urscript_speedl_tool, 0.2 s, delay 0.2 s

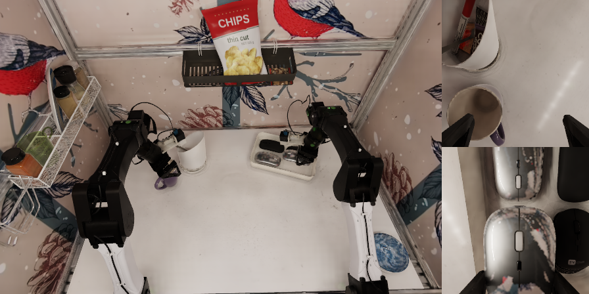R 299 789 614, -20 98 7, 33 0 94, 57. L -185 700 515, 43 89 18, 56 -10 -82, 86. Camera 871, -2 76 65, 100 2 0

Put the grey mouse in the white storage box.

speedl(in_tool([0.000, -0.002, 0.002, 0.00, 0.00, 0.00]), a=5) # right
rq_move(160) # right
speedl(in_tool([0.000, 0.000, 0.000, 0.00, 0.00, 0.00]), a=5) # left
rq_move(0) # left
